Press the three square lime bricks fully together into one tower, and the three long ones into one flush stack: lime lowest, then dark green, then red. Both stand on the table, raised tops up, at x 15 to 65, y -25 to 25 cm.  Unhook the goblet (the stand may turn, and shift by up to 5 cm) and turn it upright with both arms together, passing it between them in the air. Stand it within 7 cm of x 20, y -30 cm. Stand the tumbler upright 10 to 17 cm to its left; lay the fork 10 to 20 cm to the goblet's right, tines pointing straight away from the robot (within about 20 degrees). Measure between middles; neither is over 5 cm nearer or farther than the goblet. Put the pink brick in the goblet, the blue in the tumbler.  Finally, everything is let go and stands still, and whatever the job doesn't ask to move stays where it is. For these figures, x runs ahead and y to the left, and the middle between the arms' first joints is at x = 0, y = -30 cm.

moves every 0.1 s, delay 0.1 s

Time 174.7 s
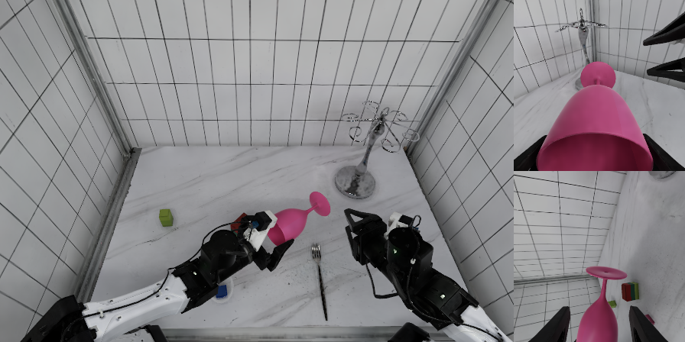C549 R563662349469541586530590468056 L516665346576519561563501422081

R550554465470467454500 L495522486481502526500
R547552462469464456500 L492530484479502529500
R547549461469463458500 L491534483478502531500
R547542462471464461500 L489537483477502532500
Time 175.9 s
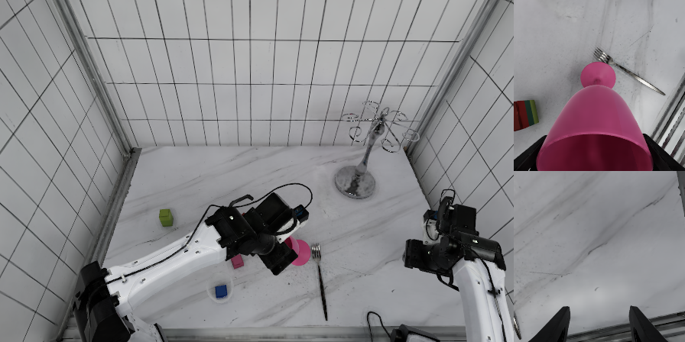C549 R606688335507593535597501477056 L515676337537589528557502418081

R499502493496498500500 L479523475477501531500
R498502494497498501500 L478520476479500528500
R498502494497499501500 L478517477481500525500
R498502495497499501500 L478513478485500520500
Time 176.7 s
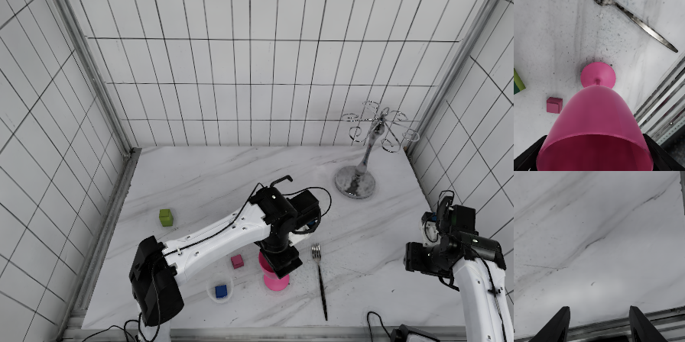C549 R606688333507595532598499480056 L512683332504600505555502417081

L491504490494499506500
L492505491495500505500
L493504492495500505500
L495503494497500503500
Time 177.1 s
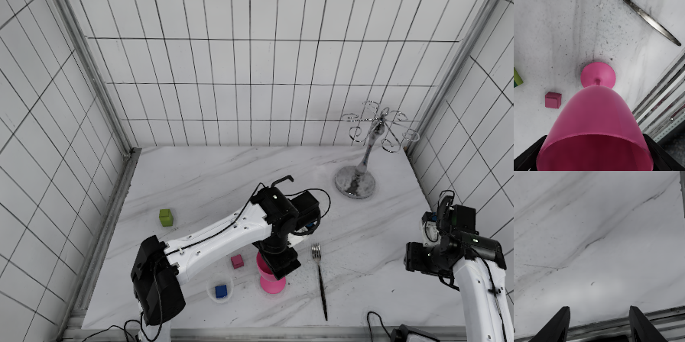C549 R606688333507595532598499480056 L510683331500600502555501417081

L497502496498500502500
L499500498
hold
hold
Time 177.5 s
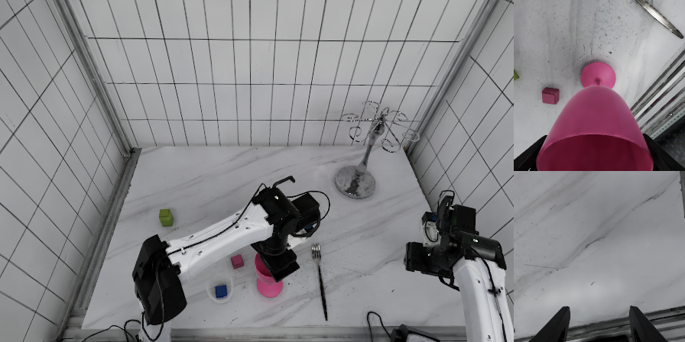C549 R606688333507595531598499480056 L509684330498600500555501417081

L500503500
L500506501
L500509501
L501511501
L501511501
L502511502
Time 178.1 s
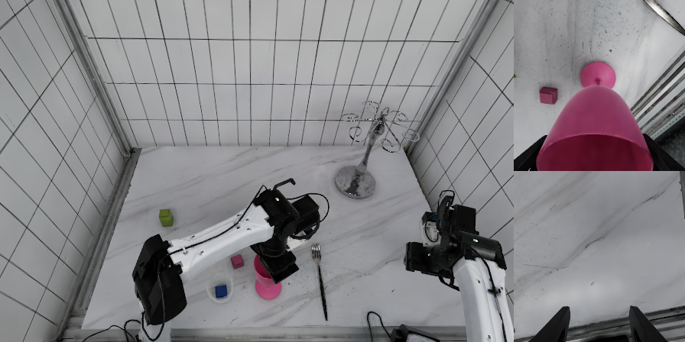C549 R606688333507595532598499480056 L509686329497600499555501417081

L502511502
L502510502
L500500500500500500500
hold
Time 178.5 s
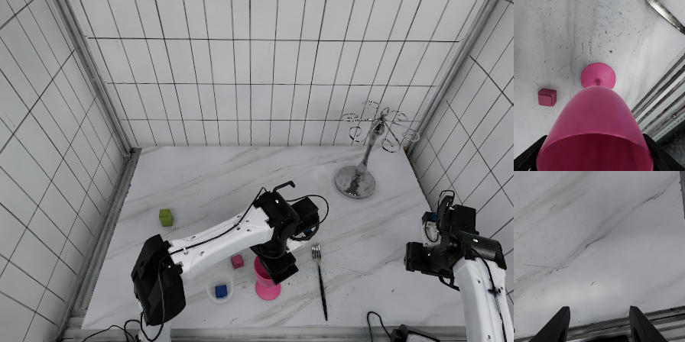C549 R606688333507595532598499480056 L509687329498600500555501417081

hold
hold
hold
hold
L500500500500500499514
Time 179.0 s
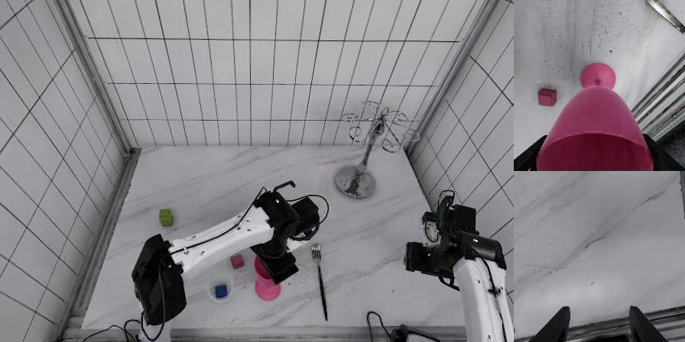C549 R606688333507595532598499480056 L509687329497600499555501417081

L500500500500500499513
L500500500500500499509
hold
hold
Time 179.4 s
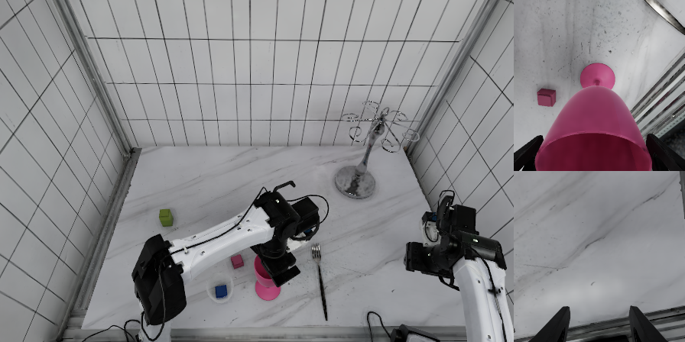C549 R606688333507595532598499480056 L509687329498600499555500417093

hold
L500495501502500499500
L500490500502500498500
L499477501504500496500
L498465502505500494500
L491455507507501492500
L482453512508501492500
L461461525508504495500
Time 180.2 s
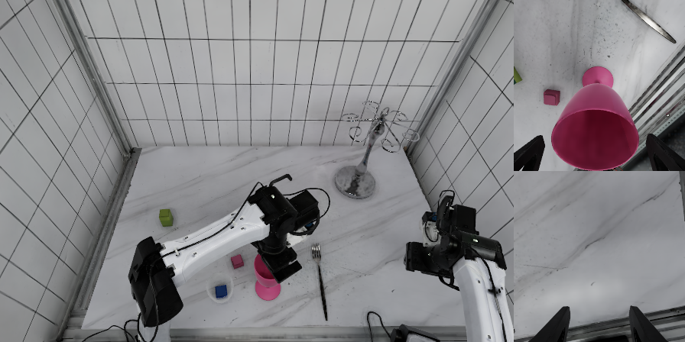C549 R606688333507595532598499480056 L509680330504600503555500417093

L445470540508505498500
L435478549508507500465
L434482551508510502465
L447499540506513503481
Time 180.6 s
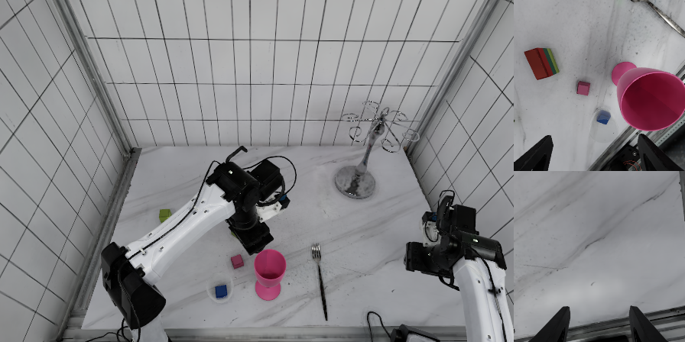C549 R606688333507595532598499480056 L490670346508599510558504418059

L460513530504515503500
L484541512500515504500
L502562502498513504500
L514573497497511503500
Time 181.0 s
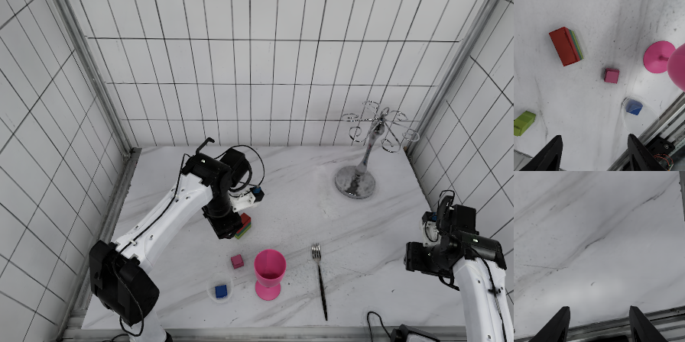C549 R606688333507595532598499480056 L479679351503600507551504414059

L519573500499509501500
L519564505500507500500
L518559506500506500500
L515542507501504499500
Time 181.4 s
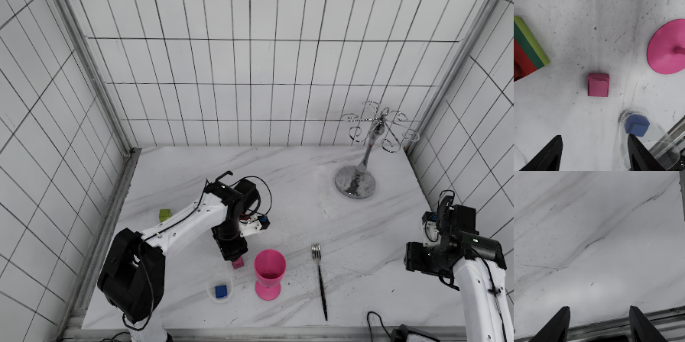C549 R606688333507595532598499480056 L482704347498600498544499410059

L512529506502503499500
L508514506503502498500
L505508505502502499500
L503505503
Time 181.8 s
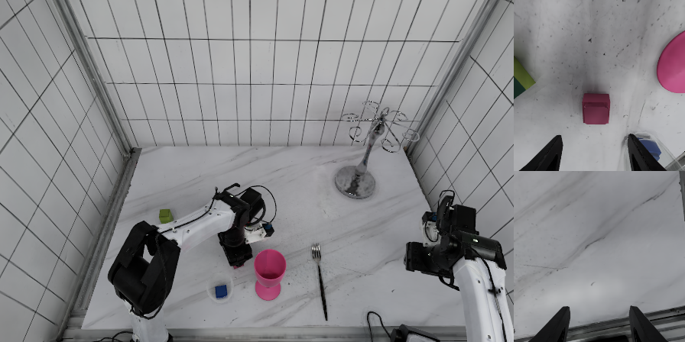C549 R606688333507595532598499480056 L485710348499600500542500409059

L501504501
L501504501
L501504500
L500504500
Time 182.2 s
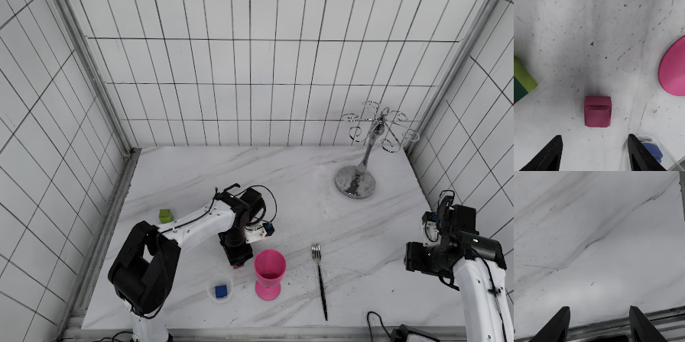C549 R606688333507595532598499480056 L485711348499600500542500409059

L500503500
hold
hold
hold
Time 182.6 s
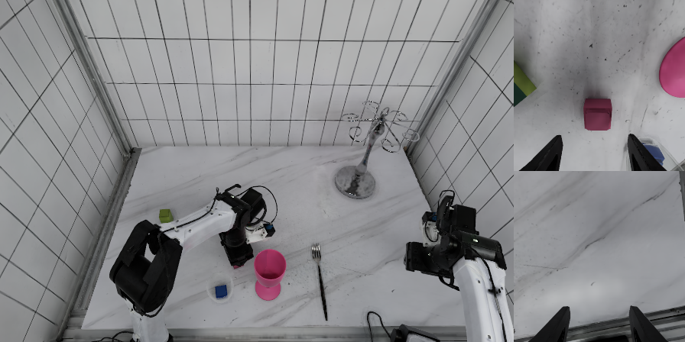C549 R606688333507595532598499480056 L485711348499600500541500409059

hold
L498502498500502500500
L498504497500504500500
L498511498500504500500
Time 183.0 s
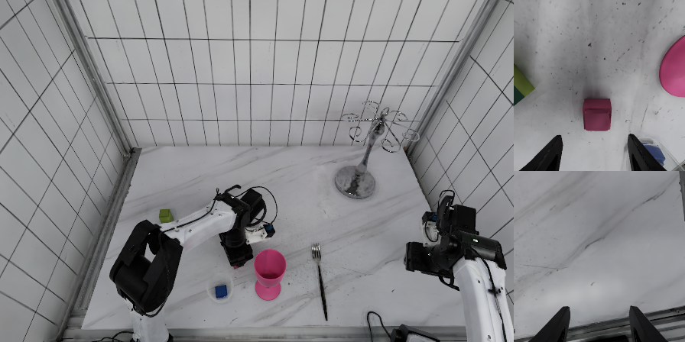C549 R606688333507595532598499480056 L485712347499600499540500408059

L500516500
L501518502
L502518503
L503512504
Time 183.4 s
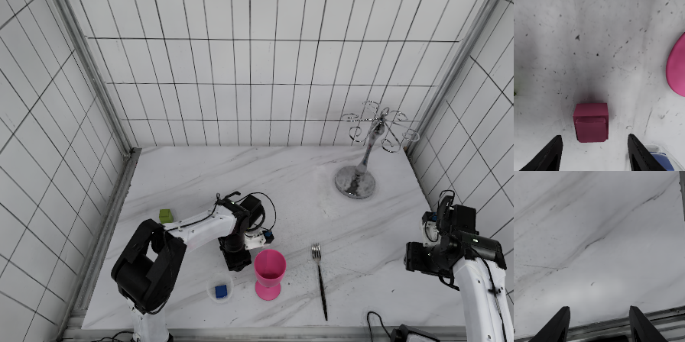C549 R606688333507595532598499480056 L484717346498600498538499407059

L503508504
L503503504
L502501503
L501500502
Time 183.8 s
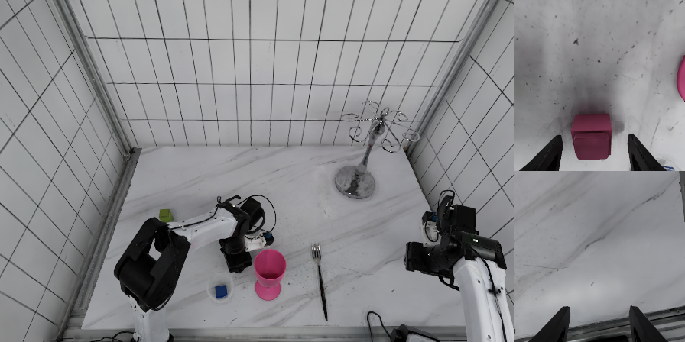C549 R606688333507595532598499480056 L484720347499600499537500407059

hold
hold
hold
L500500500500500500460
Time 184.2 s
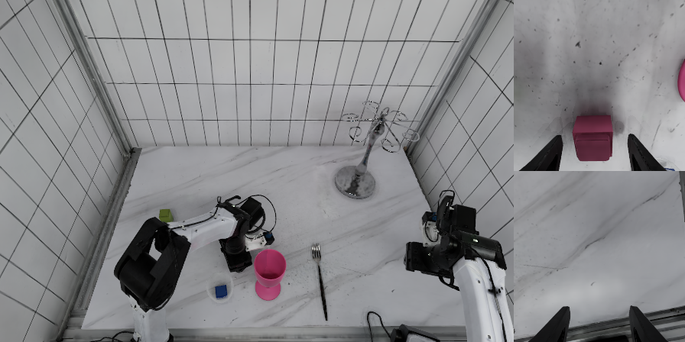C549 R606688333507595532598499480056 L485720347499600500537500407059

L500500500500500500460
L500500500500500500460
L500500500500500500470
L500500500500500500470
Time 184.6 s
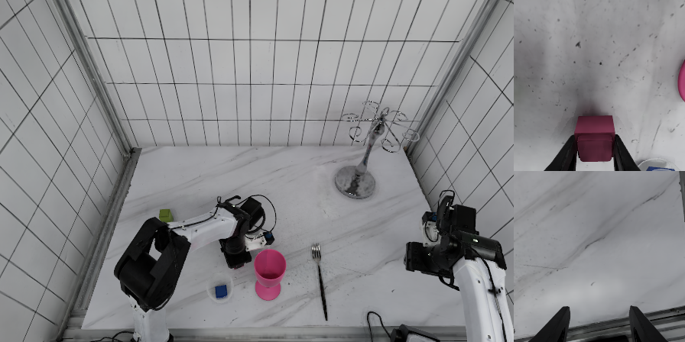C549 R606688333507595532598499480056 L485720347499600500537500407031

L500500500500500500470
L500491501
L501482501501500499490
L499459503503500498490
L498438505505499496490
L494416508508499494490
